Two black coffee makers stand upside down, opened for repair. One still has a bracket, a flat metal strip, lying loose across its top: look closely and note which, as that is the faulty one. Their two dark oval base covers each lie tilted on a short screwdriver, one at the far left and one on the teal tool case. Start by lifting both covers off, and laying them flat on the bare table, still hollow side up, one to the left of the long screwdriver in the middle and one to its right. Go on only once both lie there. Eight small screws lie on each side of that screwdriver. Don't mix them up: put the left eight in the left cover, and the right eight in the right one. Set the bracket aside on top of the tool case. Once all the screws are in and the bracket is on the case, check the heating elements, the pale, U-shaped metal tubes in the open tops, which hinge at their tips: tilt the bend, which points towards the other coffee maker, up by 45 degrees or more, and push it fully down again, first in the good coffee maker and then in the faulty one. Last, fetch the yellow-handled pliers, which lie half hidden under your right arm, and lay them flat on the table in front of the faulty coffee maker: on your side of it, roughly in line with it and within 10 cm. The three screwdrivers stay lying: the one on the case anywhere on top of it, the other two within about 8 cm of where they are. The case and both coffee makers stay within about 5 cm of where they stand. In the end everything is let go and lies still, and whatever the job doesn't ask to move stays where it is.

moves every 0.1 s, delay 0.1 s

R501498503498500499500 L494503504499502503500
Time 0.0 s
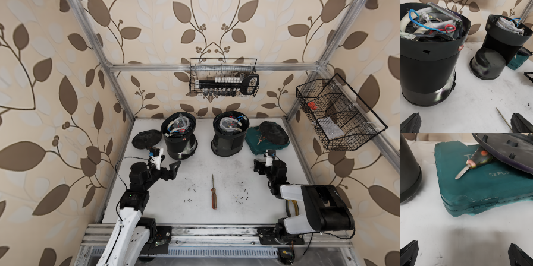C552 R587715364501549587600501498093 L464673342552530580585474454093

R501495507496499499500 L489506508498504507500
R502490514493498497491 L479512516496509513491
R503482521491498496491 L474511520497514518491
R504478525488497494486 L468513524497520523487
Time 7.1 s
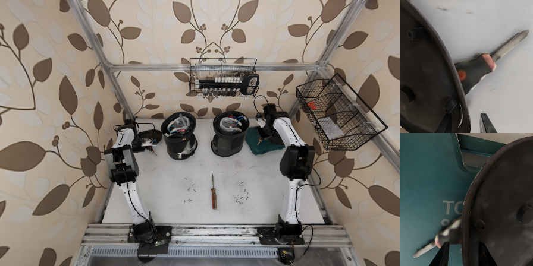C552 R595706399513596525592479532028 L406720387501598522515521403029

R501499502
R500499501
hold
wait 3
R500501500500500500471 L499500500500500500472
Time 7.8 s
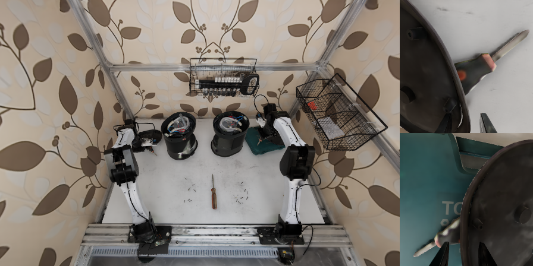C552 R595706399513596525592479532028 L406720387501598522515521403029

R500501500500500500471 L499500500500500500472
R500501500500500500489 L500500500499500500488
R500501500500500501492 L500501501500500500492
R500501500500500501492 L500500501500500500492
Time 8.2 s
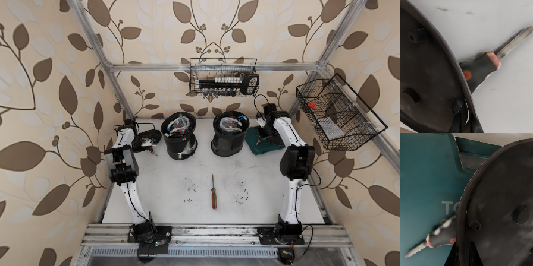C552 R595706399514596525592479532008 L407720387501598521515521403009

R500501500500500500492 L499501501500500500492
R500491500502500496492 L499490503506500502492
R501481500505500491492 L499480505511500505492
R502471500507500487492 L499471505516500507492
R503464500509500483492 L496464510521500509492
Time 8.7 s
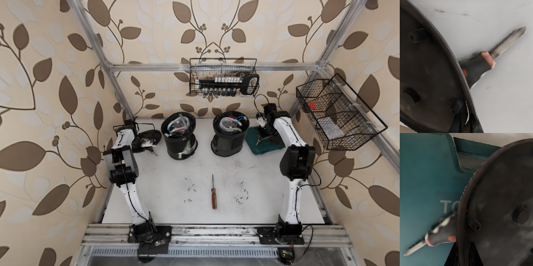C552 R596700399519594529591472530000 L407715385499596528514528405009

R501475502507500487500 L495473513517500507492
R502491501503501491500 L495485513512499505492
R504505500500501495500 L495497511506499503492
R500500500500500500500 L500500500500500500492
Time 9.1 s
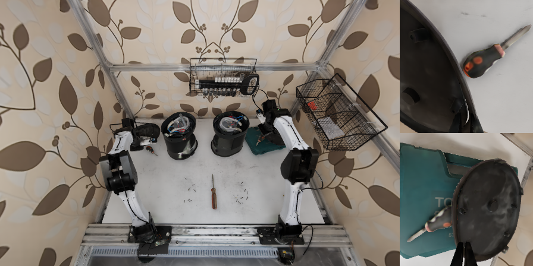C552 R595694400526590535589464529000 L407709387496593538513538408009

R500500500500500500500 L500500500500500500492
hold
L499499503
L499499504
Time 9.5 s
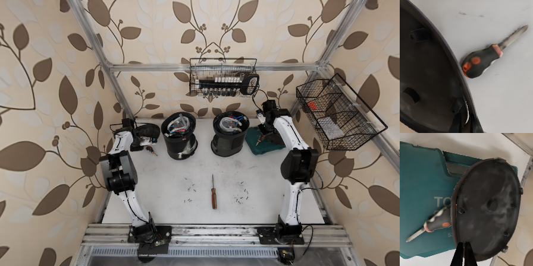C552 R595694400525590535589464529000 L407709386496593536513536408009

L499498504
R500506499498501503523 L499498504
R500513498496501505523 L499498504
R500519498493502508521 L499498504
R500526498491503509506 L499499503
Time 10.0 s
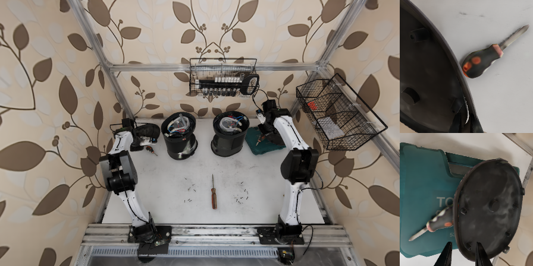C552 R594693399522591534590467530024 L407709386496593537513537408009

R501527499492503507500 L499499502
R500537498491502506500
R498539497490501505500
R499539498491501504500
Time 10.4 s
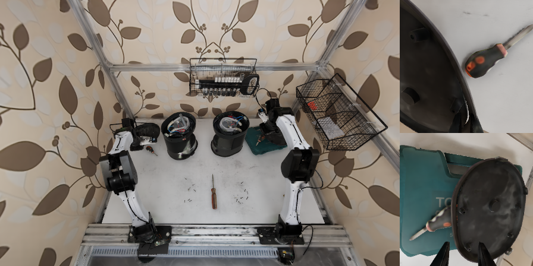C552 R596694400518593533592472529027 L407709387496592538513538408009

R499536498492501503500
R500534499493502502500
R501533499494502501500
R501536500494502501500
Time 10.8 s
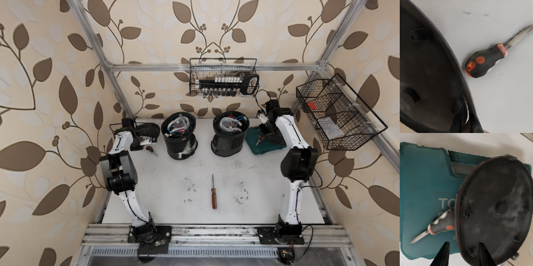C552 R595696400517594531592474529027 L407709387496592538513538408009

R501538501494501501500
R501537502494501501500
R501534501494501501500
R501532500494501501500
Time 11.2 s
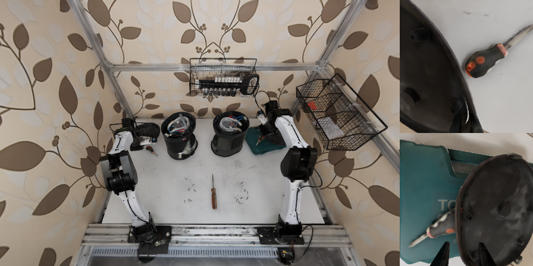C552 R596699400517594530592474529027 L407709387496592538513538408009

R501529499495501501500
R501529499495501501500
R500528499495501501500
R500523499495501501500
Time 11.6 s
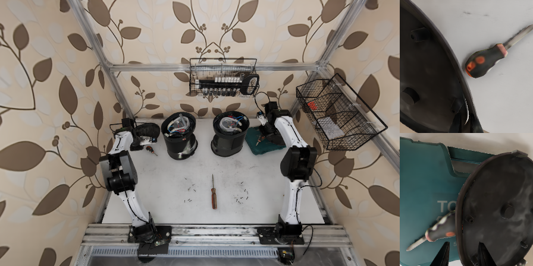C552 R596703400516595528592475529027 L407709387496592538513538408009

R500516500497501501500
R500507499
hold
R500497500
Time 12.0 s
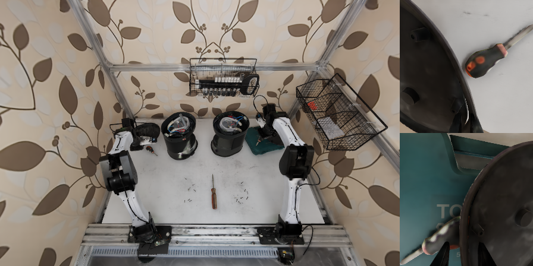C552 R596707400516596525593477530027 L407709387496592538513538408009

R500496500
R500496500
R500496500
R500496500
R500497500
R500497500
R500497500
R500497500
R500497500500500500488
R500498500500500500488
R500498500500500500477
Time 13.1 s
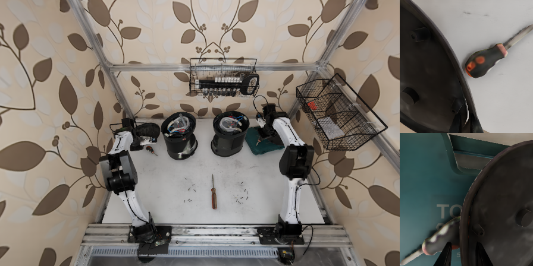C552 R596707400516596525593477529013 L407709387496592538513538408009

R500498500500500500484
R500498500500500500491
R499498500500500500491
R500498500500500499491
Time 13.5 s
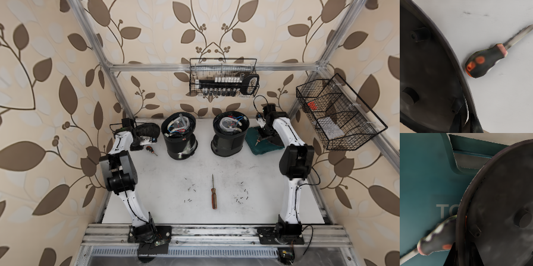C552 R596707400516596525593477529009 L407709387496592538513538408009

R500488501503500495491
R501478501505500491491
R503468501508500488491
R502459502510500485491
R501465501509499488491
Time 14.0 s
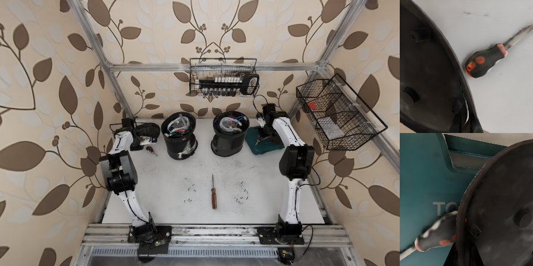C552 R596701400523593529591469528009 L407709387496592538513538408009

R502477501506500491491
R504490501503500494491
R504497501502501495491
R503498501501500496491
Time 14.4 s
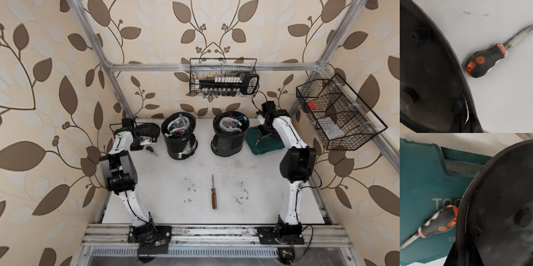C552 R596697400526591532590465527009 L407709387496592538513538408009

R503498501501500496491
R502498502502500497491
R500498502
R499497502
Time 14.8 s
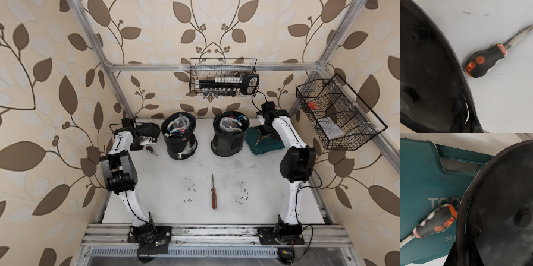C552 R597699400529590531589462527009 L407709387496592538513538408009

R499494502
R499494502
R500495501
R500498500
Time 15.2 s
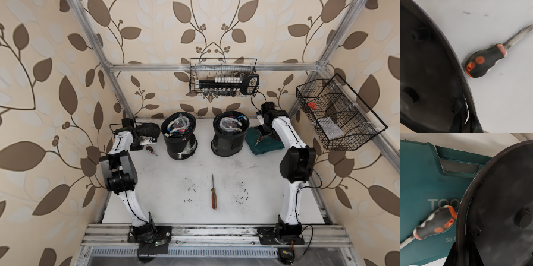C552 R597697400529590533589461526009 L407709387496592538513538408009

hold
hold
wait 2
R500502494 L502501494
R499502488 L504501488
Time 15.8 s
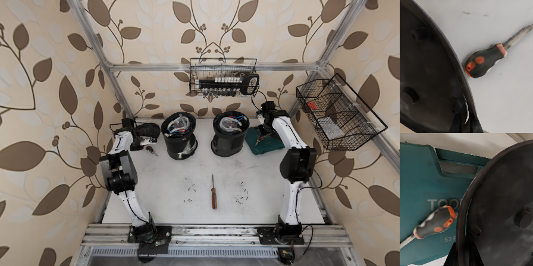C552 R597697400529590533588461526009 L407709386496593537513538408009

R499502475 L508502474500495500492
R498499469 L509500468502490501492
R497498456 L514501454502478501492
R496498449503500501491 L518501445503469502492
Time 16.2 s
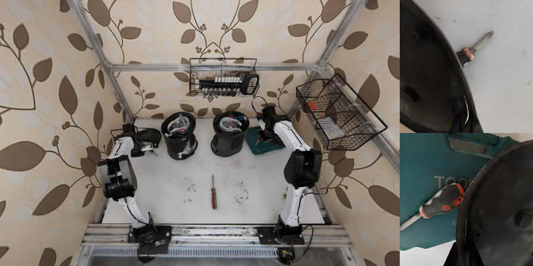C552 R597699388529591530588462528009 L411711373495594534519534408009

R494501441502501501491 L523502439503462502492
R492503440 L526502438503457502492
R486509443502502502491 L529502442503454502492
R481514444501503502491 L532503443503452502492
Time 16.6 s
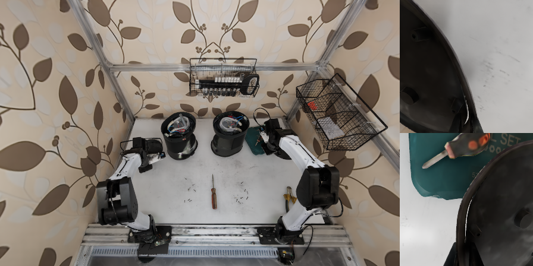C552 R594699365528591531588463529009 L424712351484594531546535418009

R476518451500503502491 L534504444501453501492
R472521455500504502491 L532505444500453502492
R470523462499505501491 L530505447499453503492
R468525466499506501491 L528505447498454504492
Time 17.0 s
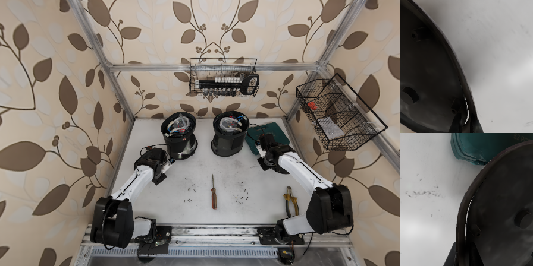C552 R584705348526591531588464532009 L441713335477594523572533438009

R468527470499507501491 L526506446498455504492
R469530470499507501491 L525507446499455505492
R474532474500508501491 L522512451499457506492
R479533478500508501491 L519518455498459507492
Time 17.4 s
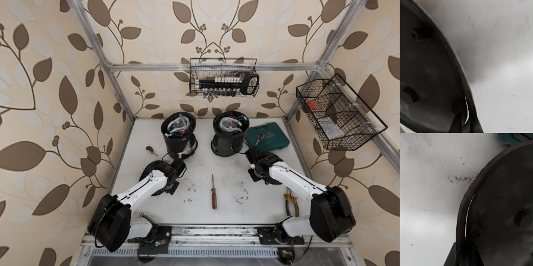C552 R572713338525592529588466533009 L455715320472595514588531465009

R489533488500508500491 L509524468498464506492
R496533494499507499491 L501528478498469506492
R501530499499506498491 L494525487499478506492
R502525499499505498491 L494520494500486506492
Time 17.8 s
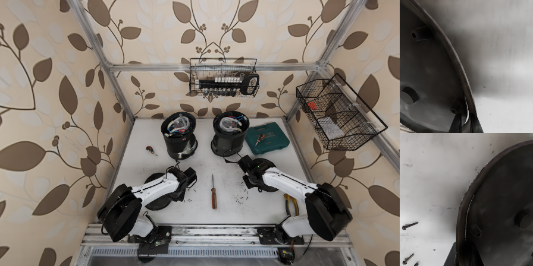C552 R569721335524593529590467529009 L459722312468595502594532490009

R502519500499503498491 L495515498500492505492
R502517499499503498491 L494513499500495505492
R503514498498502497491 L493510497499497505492
R505512496497502497491 L492507497498498506492
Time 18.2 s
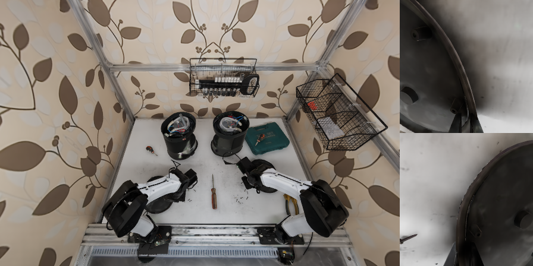C552 R568724336523592531591468527009 L459725312469595502595531496009

R505510496496502497491 L492506497498498506492
R505510495496502496491 L492505497498498506492
R506510495496502496491 L492505497498498506492
R506510495496502496491 L492505497498498506492
